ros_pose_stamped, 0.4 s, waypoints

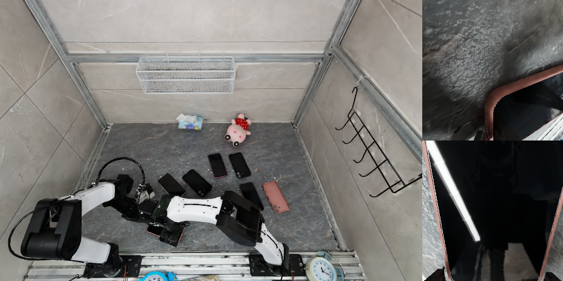R 115 76 28, -1 -2 -100, 94 -33 0, 72. L 164 208 22, -19 -51 -84, -27 -80 54, 10. Camera -117 -57 888, 64 -1 -77, -1 -100 0
right_pose: {position: {x: 0.1153, y: 0.0762, z: 0.0285}, orientation: {x: 0.816, y: 0.579, z: -0.009, w: 0.004}}
right_gripper: {position: 0.0720}
left_pose: {position: {x: 0.1638, y: 0.2077, z: 0.0222}, orientation: {x: 0.946, y: -0.159, z: -0.053, w: 0.278}}
left_gripper: {position: 0.0098}

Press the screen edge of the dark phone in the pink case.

right_pose: {position: {x: 0.1147, y: 0.0728, z: 0.0289}, orientation: {x: 0.812, y: 0.584, z: -0.008, w: 0.002}}
right_gripper: {position: 0.0716}
left_pose: {position: {x: 0.1637, y: 0.2083, z: 0.0222}, orientation: {x: 0.946, y: -0.157, z: -0.055, w: 0.278}}
left_gripper: {position: 0.0088}
